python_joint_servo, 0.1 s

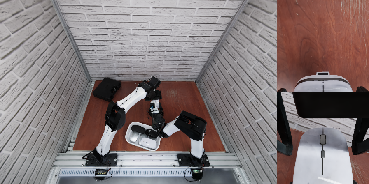R joints 52 114 37 75 57 -21, 365 -76 136, 99 -10 -3, -8 -92 39, 56. L joints -41 126 120 -54 5 -41, 406 -66 167, 31 -40 -86, -9 -91 39, 78. Camera -111 83 882, 63 -2 -78, 0 -100 2
right.servo_j([0.905, 1.990, 0.646, 1.317, 0.992, -0.375])
right.gripper.move(0.056)
left.servo_j([-0.717, 2.193, 2.102, -0.938, 0.092, -0.714])
left.gripper.move(0.078)

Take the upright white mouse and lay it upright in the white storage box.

right.gripper.move(0.041)
left.servo_j([-0.717, 2.193, 2.102, -0.938, 0.092, -0.715])
left.gripper.move(0.075)
